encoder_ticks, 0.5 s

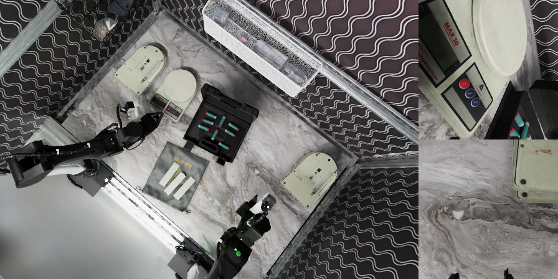R joints -3 68 46 -23 -2 -2, 344 -315 152, 71 0 -71, 1 -100 0, 30. L joints -25 80 26 21 -18 -86, 351 204 86, 85 -3 -53, 50 -30 81, 35. Camera 309 -103 1096, 10 8 -99, 64 -77 0
2014,2821,2570,1789,2026,2024,30,1765,2959,2341,2285,1840,1070,35

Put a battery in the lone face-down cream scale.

2014,2821,2570,1789,2026,2024,29,1817,3006,2459,2191,2111,1714,35
